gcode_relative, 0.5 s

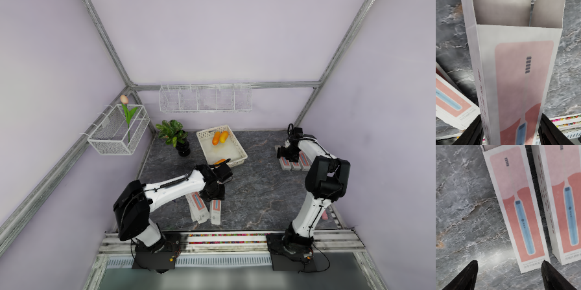R 434 -390 75, 21 -5 -98, -29 -96 -1, 72. L 185 37 93, -1 -13 -99, -5 -99 13, 54. Camera -47 22 791, 64 1 -77, 1 -100 0

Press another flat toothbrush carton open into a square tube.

T1 G91 G1 X-20.9 Y13.2 Z2.5 A1.6 B0.3 C-8.0 S72.4
T2 G91 G1 X23.2 Y-45.7 Z-5.1 A-0.5 B-0.4 C-19.7 S53.1
